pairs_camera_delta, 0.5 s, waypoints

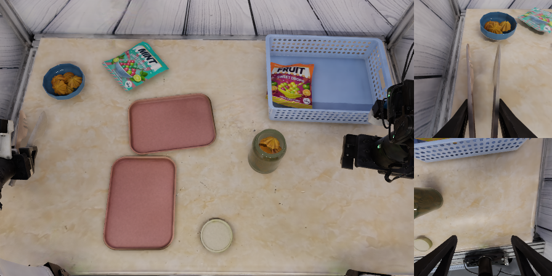R 344 54 734, 2 27 96, 98 16 -7, 86. L -467 32 864, 3 -40 91, 100 3 -2, 41. Camera 856, 1 -42 -91

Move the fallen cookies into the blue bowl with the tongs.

R: position x=+0 y=+0 z=+0 grip=+1 | L: position x=+2 y=+10 z=+27 rotation rx=+2.3 ry=-0.1 rz=+1.5 grip=-1
